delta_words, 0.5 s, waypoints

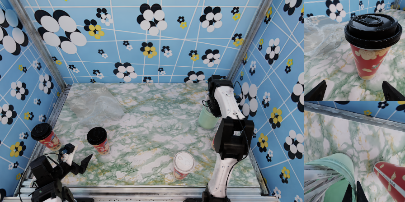R 349 738 518, 37 93 5, 20 -2 -98, 6. L -327 770 328, 43 34 84, 87 8 -48, 90. Camera 885, 0 77 64, 100 0 0

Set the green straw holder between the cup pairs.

R left 83 up 39 near 34 tipaway 4 ccw 14 close 4 L right 0 tipaway 0 open 1
